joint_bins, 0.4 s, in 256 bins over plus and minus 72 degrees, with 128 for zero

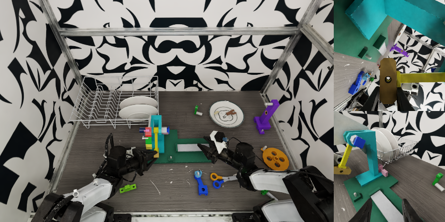R joints 23 80 14 56 -26 -5, 294 -100 148, 65 74 -15, 76 -65 2, 43. L joints -17 65 11 32 37 -103, 246 116 114, 51 -80 -31, 54 1 84, 22. Camera -125 73 887, 63 -2 -78, -1 -100 1

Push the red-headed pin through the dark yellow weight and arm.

118 91 125 71 137 172 123 128 128 128 128 128 128 25
